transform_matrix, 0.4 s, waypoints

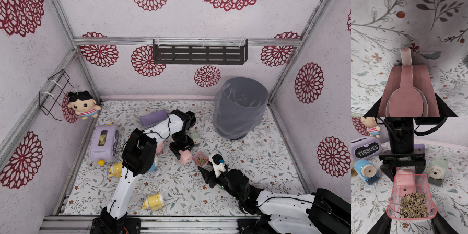R 230 -72 114, 74 61 -29, 62 -78 -8, 54. L 318 22 52, -21 -13 -97, 58 -82 -1, 57. Camera -131 59 879, 65 0 -76, 0 -100 0
right matrix: 0.274 0.617 0.737 0.230 0.123 -0.783 0.610 -0.072 0.954 -0.076 -0.290 0.114; gripper: 0.054
left matrix: 0.790 0.577 -0.206 0.318 0.562 -0.816 -0.132 0.022 -0.244 -0.012 -0.970 0.052; gripper: 0.057

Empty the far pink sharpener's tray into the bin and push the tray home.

right matrix: 0.461 0.612 0.643 0.260 0.109 -0.758 0.643 -0.104 0.881 -0.226 -0.416 0.179; gripper: 0.049
left matrix: 0.790 0.576 -0.211 0.318 0.563 -0.817 -0.123 0.022 -0.243 -0.022 -0.970 0.042; gripper: 0.047
